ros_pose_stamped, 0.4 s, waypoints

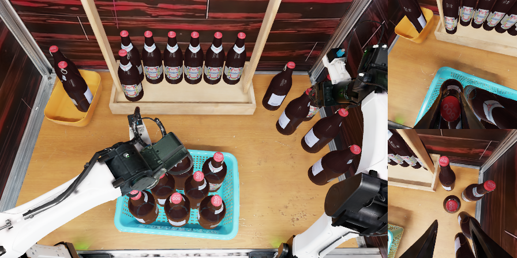R 444 -415 267, 56 9 -82, 17 -99 1, 57. L 274 98 224, 62 16 -77, 26 -97 0, 29. Camera -7 -12 867, 48 -4 -88, -1 -100 3
right_pose: {position: {x: 0.4438, y: -0.4150, z: 0.2669}, orientation: {x: -0.951, y: -0.080, z: -0.299, w: 0.022}}
right_gripper: {position: 0.0569}
left_pose: {position: {x: 0.2737, y: 0.0977, z: 0.2238}, orientation: {x: -0.932, y: -0.123, z: -0.339, w: 0.044}}
left_gripper: {position: 0.0287}

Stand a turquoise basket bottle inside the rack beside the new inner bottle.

right_pose: {position: {x: 0.4438, y: -0.4150, z: 0.2668}, orientation: {x: -0.950, y: -0.081, z: -0.300, w: 0.022}}
right_gripper: {position: 0.0566}
left_pose: {position: {x: 0.2766, y: 0.0962, z: 0.2459}, orientation: {x: -0.931, y: -0.106, z: -0.349, w: 0.028}}
left_gripper: {position: 0.0000}
